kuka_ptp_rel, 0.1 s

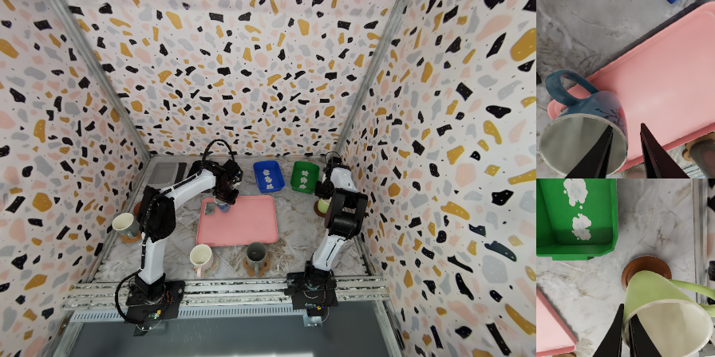R joints -18 104 81 -59 -2 2, 350 -415 98, 16 0 -99, -33 -94 -5, 7. L joints -38 120 103 -63 2 -7, 349 33 97, 12 -13 -98, -51 -86 5, 34. Camera -180 -62 891, 64 -9 -76, -8 -100 5

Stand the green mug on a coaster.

R: GRIP(0.0)
L: GRIP(33.7)
